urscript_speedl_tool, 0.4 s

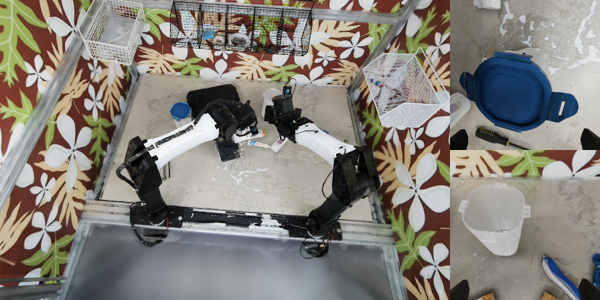R 248 785 601, 16 59 79, 99 -6 -15, 93. L 13 761 422, 1 97 25, 31 24 -92, 93. Camera 944, 1 88 47, 100 -2 0

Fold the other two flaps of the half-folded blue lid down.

speedl(in_tool([0.000, 0.000, 0.000, 0.00, 0.00, 0.00]), a=5) # right
rq_move(0) # right
speedl(in_tool([-0.010, -0.008, 0.004, 0.04, 0.02, 0.06]), a=5) # left
rq_move(0) # left
